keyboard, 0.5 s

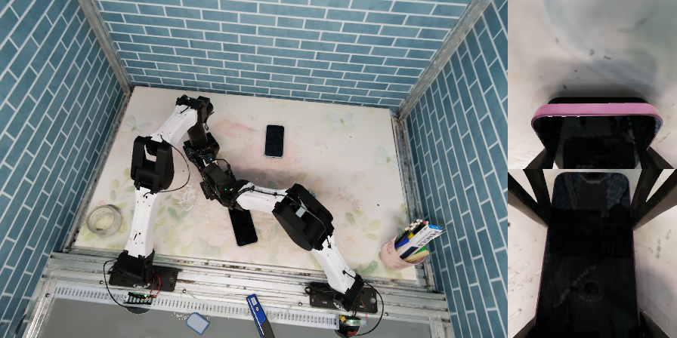R -117 974 489, -32 72 61, 87 -1 48, 75. L -158 961 567, 11 97 -20, 90 -1 44, 71. Camera 988, 2 88 48, 100 -2 0

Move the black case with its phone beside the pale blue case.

R> x4 L> d1 x10
